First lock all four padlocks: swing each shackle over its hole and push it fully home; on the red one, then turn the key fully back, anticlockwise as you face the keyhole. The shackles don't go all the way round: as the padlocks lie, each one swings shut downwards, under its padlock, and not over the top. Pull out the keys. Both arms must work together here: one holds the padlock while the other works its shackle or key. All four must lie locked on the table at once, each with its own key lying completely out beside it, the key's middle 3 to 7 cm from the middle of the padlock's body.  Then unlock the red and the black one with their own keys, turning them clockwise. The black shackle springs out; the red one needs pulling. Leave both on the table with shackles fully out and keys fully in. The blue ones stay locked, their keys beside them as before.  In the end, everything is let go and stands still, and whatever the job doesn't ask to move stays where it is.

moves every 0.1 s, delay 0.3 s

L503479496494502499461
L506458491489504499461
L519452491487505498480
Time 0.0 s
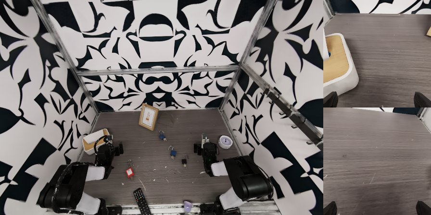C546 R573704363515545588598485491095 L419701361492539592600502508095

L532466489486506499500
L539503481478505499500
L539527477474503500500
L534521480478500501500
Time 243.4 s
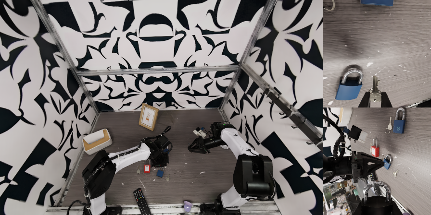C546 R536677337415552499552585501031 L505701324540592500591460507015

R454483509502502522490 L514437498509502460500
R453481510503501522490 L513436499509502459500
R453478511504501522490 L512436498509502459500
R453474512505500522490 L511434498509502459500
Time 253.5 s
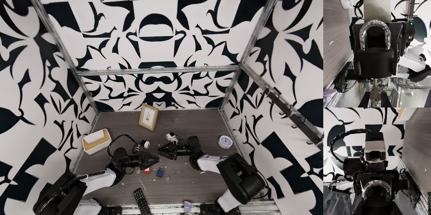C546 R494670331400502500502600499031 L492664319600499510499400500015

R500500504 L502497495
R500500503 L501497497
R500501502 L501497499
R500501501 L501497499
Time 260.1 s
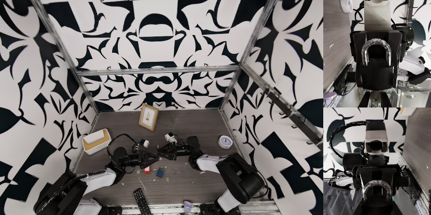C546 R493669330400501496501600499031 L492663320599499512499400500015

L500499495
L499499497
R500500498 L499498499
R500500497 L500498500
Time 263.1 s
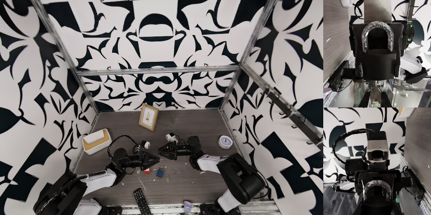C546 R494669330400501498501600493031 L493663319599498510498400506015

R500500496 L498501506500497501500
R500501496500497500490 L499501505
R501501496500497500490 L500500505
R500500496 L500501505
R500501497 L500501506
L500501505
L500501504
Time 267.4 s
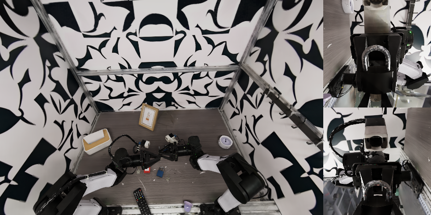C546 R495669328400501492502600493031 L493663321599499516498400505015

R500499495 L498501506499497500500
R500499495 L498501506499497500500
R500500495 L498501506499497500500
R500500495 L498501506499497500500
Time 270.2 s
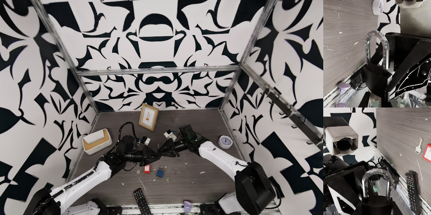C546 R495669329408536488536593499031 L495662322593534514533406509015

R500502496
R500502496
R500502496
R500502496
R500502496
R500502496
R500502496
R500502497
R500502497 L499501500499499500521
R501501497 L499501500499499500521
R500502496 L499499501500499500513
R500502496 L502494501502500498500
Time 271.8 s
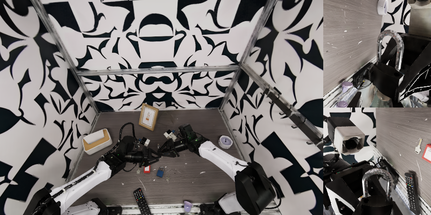C546 R495669329408537488537593500031 L494664322592537514535407512035

R500502496 L496491501502500497500
R501502496 L490489500502500497500
R500502496 L478484498503500498500
R501502497 L467480497504501499500
R509510498499501492490 L461479497511504503500
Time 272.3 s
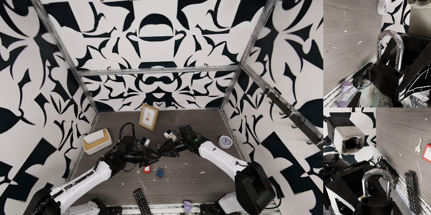C546 R495669329408537488537593500031 L494664321592537514536407512035

R518519504501504483490 L464478489515512506500
R527525514506508476490 L471480478518521508500
R532531520509509472490 L472486475518524508500
R537539521509510468490 L472492475517525508500
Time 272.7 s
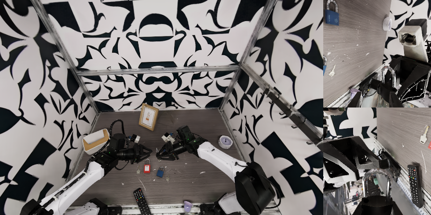C546 R494669322410537478539592498031 L479662329585544528543410509035

R540543521509510466490 L475494476517526507500
R541544521509510465490 L478493479517526507500
R542545521509510464490 L479493481518525506500
R543544521509510463490 L479492484519524506500
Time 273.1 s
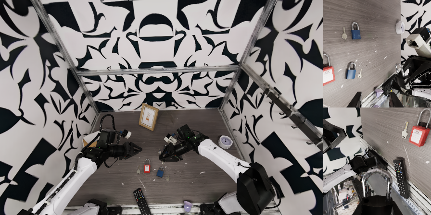C546 R499672322417552481553585502031 L467662330578554530559419492035

R543543521509509463490 L479491487520523505500
R544543522509509463490 L481491490520523505500
R544543521509508463490 L482491493521523505500
R545544521509508463490 L483490495521522505500
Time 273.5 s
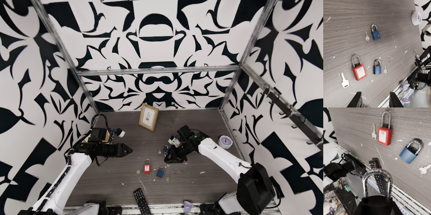C546 R508680322434574486575566504031 L452665330570565530572437470035

R545543521509508463490 L483489497522522505500
R544543522509508462490 L484489499522521504500
R543544521509509462490 L485489502523521504500
R537536521508509469490 L498488500518518499500
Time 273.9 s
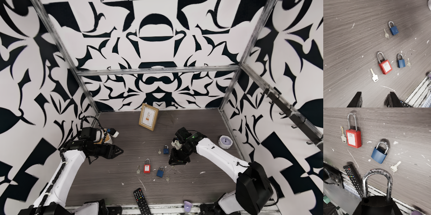C546 R514687322452587490587548506031 L441668331563571533576454454035

R534533521509510471490 L502487501517517498500
R533531520509510472490 L504486502517516497500
R532532519508510472490 L501486504516514497500
R530528519507509476490 L507485503514513495500
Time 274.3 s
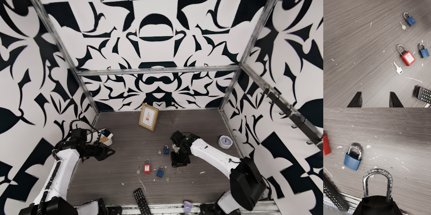C546 R519695322475597493596526508031 L429671331555575537575475439035

R529525520507509480490 L511484504513512494500
R527521520508509484490 L513483505513512493500
R525521519508508486490 L513483506513511493500
R525522517507508486490 L513483506513510492500
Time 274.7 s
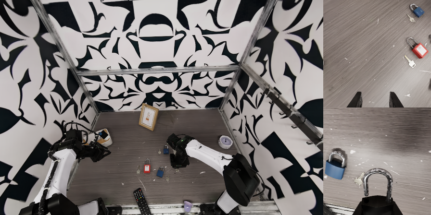C546 R521700322487599495599514508031 L423672331552576539573485433035

R525523516506507486490 L514483506512509492500
R525523516506507486490 L514483506512509492500
R525523516506507486490 L515484506511509491500
R525521515506507486490 L517484506511509490500
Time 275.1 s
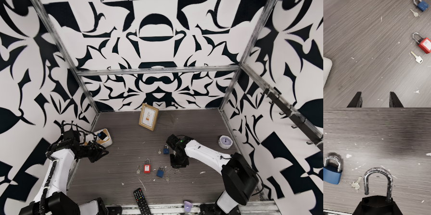C546 R521701323489599496599511507031 L419673332550576542570493429035

R525519515506507487490 L520483505509508489500
R525517515506507487490 L523482504509507489500
R525517515505507487490 L524482504508507488500
R525516515505507487490 L524482504508507488500
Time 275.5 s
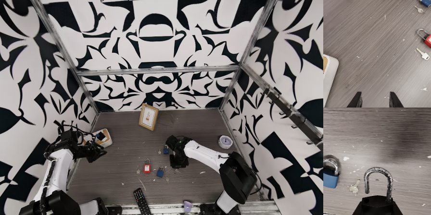C546 R521703323490599497599511507031 L417673332548576543569497427035

R525516515505507487490 L524482503507507488500
R523513513505506488490 L524482503507506487500
R520508512506505490490 L522483503507505488500
R515503511506503492490 L520484502506504488500
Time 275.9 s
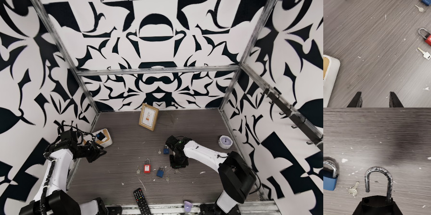C546 R522705323492600497599508506031 L416673332548576543568498427035

R511501509505501494490 L517486502505503490500
R507500506503500496490 L513489501504502492500
R504500503 L510492501503502493500
R502499501 L506495500502501495500
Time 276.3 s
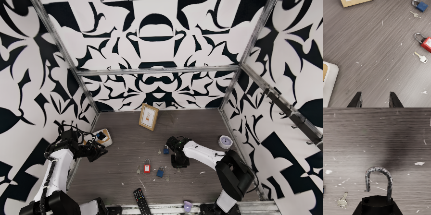C546 R526707325498600500600502502031 L419672333553573544566498425035

L503497500500500497500
hold
hold
hold
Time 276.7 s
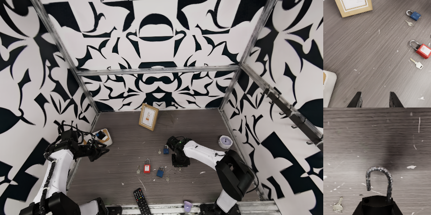C546 R527707327501600502600499502031 L421669333557568545564497423035

hold
hold
hold
hold
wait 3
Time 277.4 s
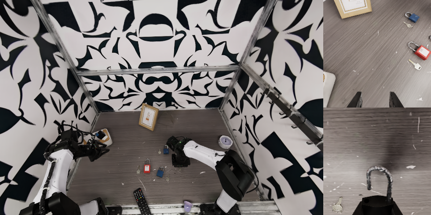C546 R527707326501600502600499502031 L422669333558568545564496424035

hold
R498507503
R498514506
R499519511
R499521514
R499518517
R498514518
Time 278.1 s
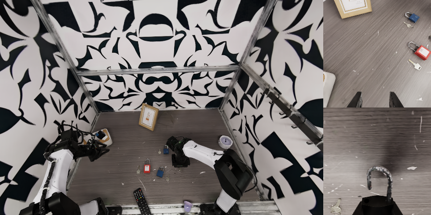C546 R527709327502600501600498502031 L422669333558568545564496424035

R497510517
R495506517503500502490
R494503517503500502490
R495503516503500502490
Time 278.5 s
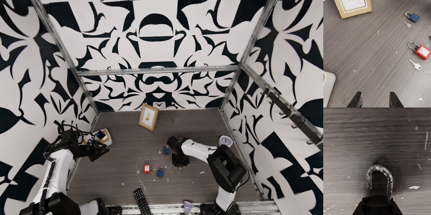C546 R528715330503600499600497502031 L421669333558568545564496424035

R496503515503500502490
R497503513
R497503513
R496502511
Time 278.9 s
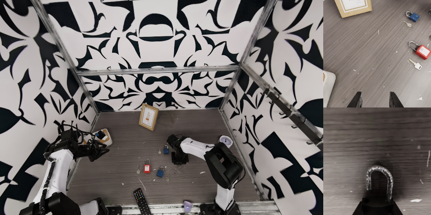C546 R528717334502600500600498502031 L421669333558568545564496424035

R496501509
R497500506
R497500506
R497500506
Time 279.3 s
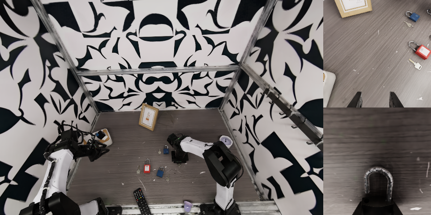C546 R528718336502600501600498502031 L421669333558568545564496424035

R497500505
R498500504
R499500502
hold
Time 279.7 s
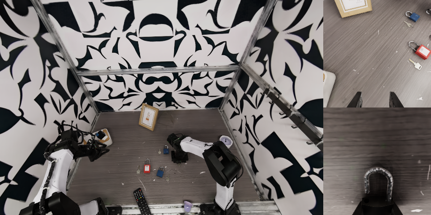C546 R527718337501600501600499502031 L421669333558568545564496424035

hold
hold
R500500500499500500514
R500500500499500500505
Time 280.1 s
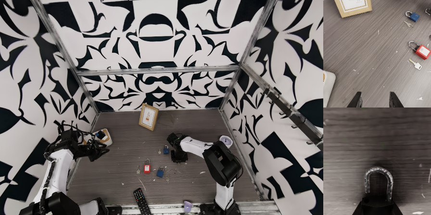C546 R527718337500600502600500502031 L421669333558568545564496424035

R500500500499500500515
R501500498499500499507
R502501497499500499506
R502501497
R501501497
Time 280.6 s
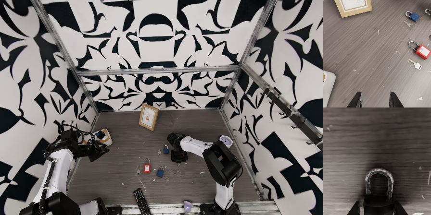C546 R527717338500600503600500502043 L421669333558568545564496424035

R501501497
R501501497
R501500498
R500497498
R500494499
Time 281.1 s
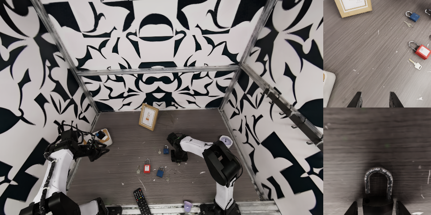C546 R527717338500600502600500502046 L421669333558568545564496424035

R500487499
R499481501
R498473502
R498467502
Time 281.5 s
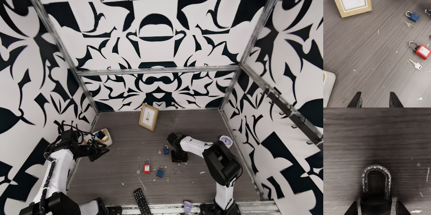C546 R527717337501600501600499502046 L421669333558568545564496424035

R495461501502500502513
R493456500503500502513
R480463495502500502507
R469471490
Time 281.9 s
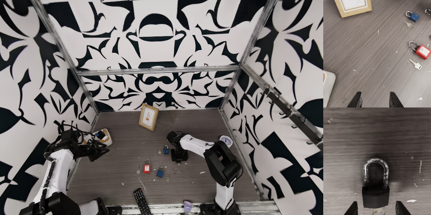C546 R527713337502600500600498502049 L421669333558568545564496424035

R466479487
R464487487
R464494488499504499500
R464498489499505499500
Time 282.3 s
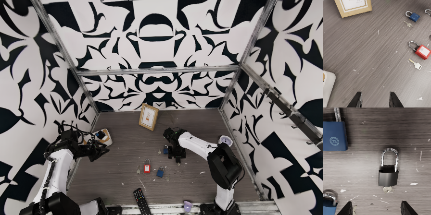C546 R520703337500600502600500504058 L421669333558568545564496424035

R461497488500505499500
R460495489500505500500
R462494490501505500500
R462495490500504500500
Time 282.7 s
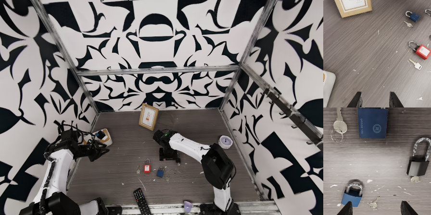C546 R508701333500600502600499504058 L421669333558568545564496424035

R462496489500504499500
R463496490500504499500
R467501490500504499500
R474505491500504499500
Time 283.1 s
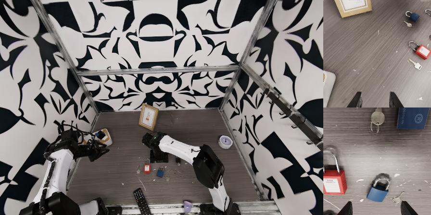C546 R494700330500600502600500504058 L421669333558568545564496424035

R479507493500504498500
R482507495500504499500
R486504496500503499500
R490504497
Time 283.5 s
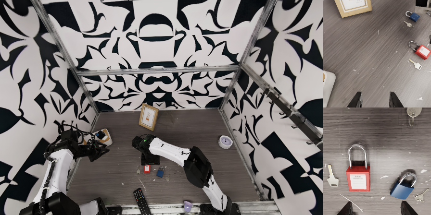C546 R483701327500600502600500503058 L421669333558568545564496424035

R492504498
R492505498
R492505498
R491505499
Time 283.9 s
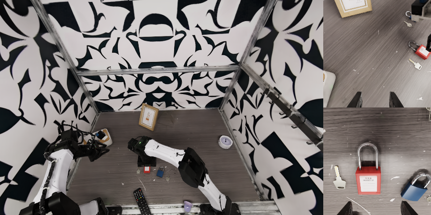C546 R478704326501600501600499501058 L421669333558568545564496424035

R491505499
R492504499
R494502499
R495500500
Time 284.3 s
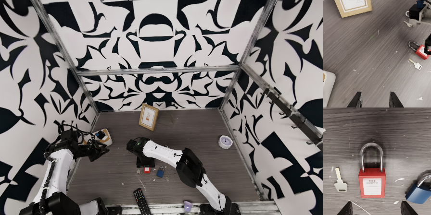C546 R477706326502600501600498501058 L421669333558568545564496424035

R495498501
R495498501
R496499501
R497500500
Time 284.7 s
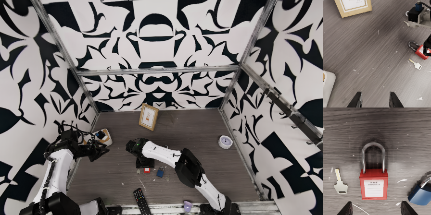C546 R476707325502600501600498501058 L421669333558568545564496424035

hold
hold
hold
hold
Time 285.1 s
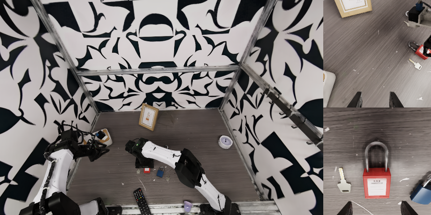C546 R475706325501600501600499500058 L421669333558568545564496424035

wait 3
R502508501
R502516500
R503516500
R505519498
R504518499
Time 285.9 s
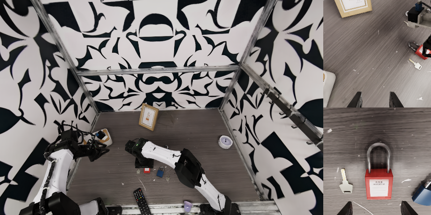C546 R474707325500600502600500500058 L421669333558568545564496424035

R505520498
R505516498
R505514499
R505514499
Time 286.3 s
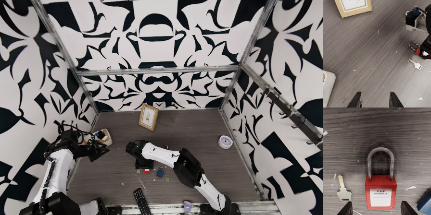C546 R474711325500600502600500500058 L421669333558568545564496424035

R506515498
R507515497
R507515498
R506514498
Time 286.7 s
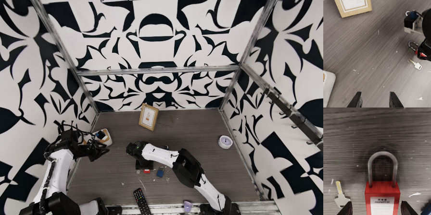C546 R474713326499600503600501500058 L421669333558568545564496424035

R506512498
R507510497
R507508497
R508507497
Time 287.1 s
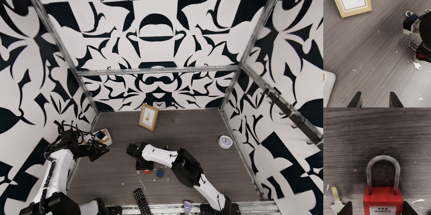C546 R474716326499600503600501500058 L421669333558568545564496424035

R507507497
R507507497
R506505498
R504503499
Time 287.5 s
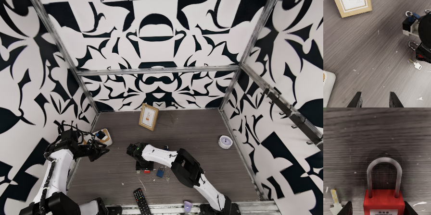C546 R474717326499600503600501500058 L421669333558568545564496424035

R503502500
R502501500
hold
hold
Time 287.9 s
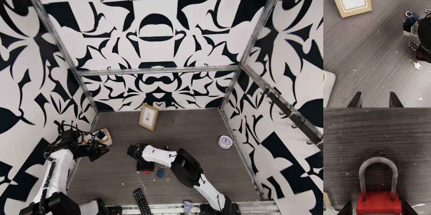C546 R475718325501600502600499500058 L421669333558568545564496424035

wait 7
R501501499500500500460
R501501499500500500460
R503501498500500499460
R503501498500500499463
R503501498499500499463
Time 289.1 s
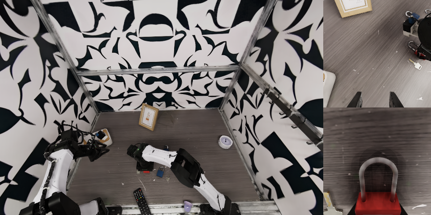C546 R475718325500600503600500500039 L421669333558568545564496424035

R504501499499500498463
R504497499
R503494498
R503487498 L510508496497495503500
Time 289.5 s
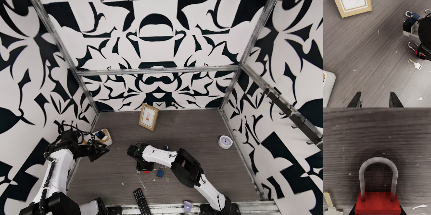C546 R475718325499600503600501500038 L421669333558568545564496424035

R503481498 L520515491493490507500
R500472500 L527521486490485510500
R496464503 L524522486489480512500
R495456505502500508490 L518523490488475513500
R497452505502500513490 L515526493487473513500
R508449506502499518490 L512526494488472513500
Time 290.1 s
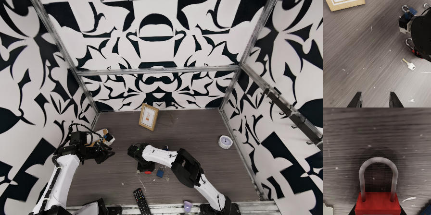C546 R477715324504600500600496500038 L432673328551575541568495427035

R514442513503500525490 L509524495489472512500
R509446516504500525490 L502517498493475510500
R507450519505499527490 L503517498493476509500
R506456518504497528490 L507519497492477509500
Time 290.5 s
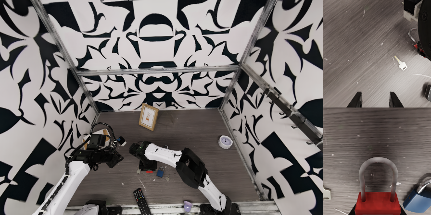C546 R482710323501600499600499500038 L442679325537586536577493437035

R506463514503497526490 L507518496492480508500
R509459517504497527490 L509518495492480507500
R508455520506496529490 L509516495492479507500
R505456517506496527490 L508513496493481507500
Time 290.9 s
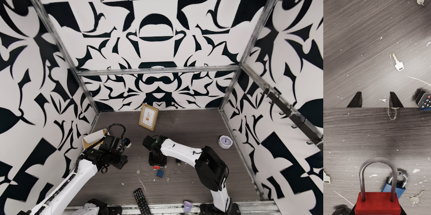C546 R493702326486599499599514497038 L448685323524592532587494451035

R508454518507496528490 L511514496492481506500
R509454518507495529490 L510515496492480506500
R508457515506495527490 L508514496493482506500
R508456516507495526490 L507516495493483505500
